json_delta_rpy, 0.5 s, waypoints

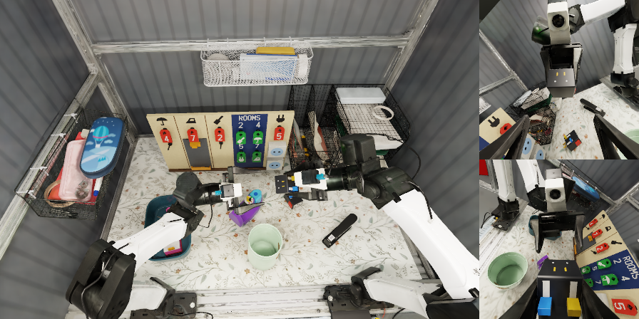R 229 -80 344, 18 89 -41, 90 2 44, 48. L 239 5 315, 4 -99 12, -86 -10 -50, 84. Camera -112 57 900, 61 -1 -79, -4 -100 -2

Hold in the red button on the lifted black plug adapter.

{"right": {"position": {"x": -6.2, "y": 19.2, "z": 12.3}, "rotation": {"roll": 3.2, "pitch": -5.0, "yaw": 6.5}, "grip": 0.04}, "left": {"position": {"x": 0.0, "y": 0.0, "z": 0.1}, "rotation": {"roll": 0.0, "pitch": 0.0, "yaw": -0.1}, "grip": 0.92}}
